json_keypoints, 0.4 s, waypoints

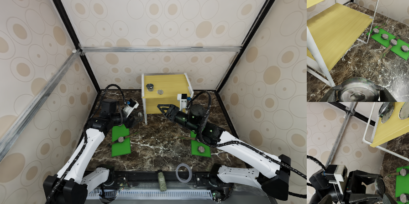R 257 8 374, 60 79 -10, 31 -34 -88, 58. L 274 132 275, 43 -78 -46, -85 -52 10, 52. Camera -119 53 876, 64 0 -77, 0 -100 1
{"right": {"points": [185.2, -87.3, 385.4, 244.7, 21.6, 408.5, 269.3, -5.3, 339.3]}, "left": {"points": [222.8, 225.9, 329.8, 243.4, 113.6, 278.2, 304.2, 151.0, 271.1]}}

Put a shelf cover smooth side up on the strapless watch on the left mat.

{"right": {"points": [242.1, -75.8, 425.7, 306.8, 29.0, 398.8, 336.7, -28.9, 356.8]}, "left": {"points": [286.5, 265.5, 271.3, 294.5, 189.4, 173.1, 344.0, 233.3, 165.6]}}
